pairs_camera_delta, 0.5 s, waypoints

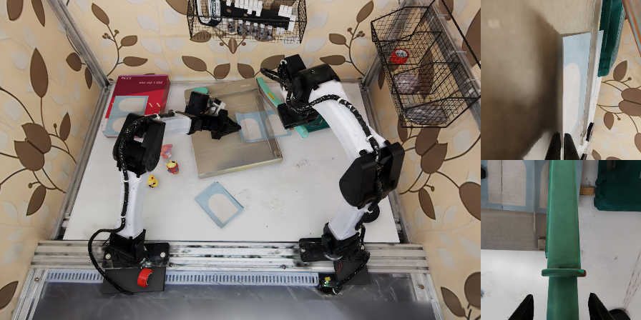R 161 -112 859, 3 26 96, 96 -26 5, 44. L -11 -121 1057, 86 9 50, 47 -51 -72, 1. Camera 919, -2 -50 -87

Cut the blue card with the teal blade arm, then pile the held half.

R: position x=+0 y=+0 z=+0 rotation rx=+0.3 ry=+0.0 rz=+0.1 grip=+1 | L: position x=+21 y=-12 z=+4 rotation rx=-0.1 ry=-0.6 rz=-1.8 grip=-1
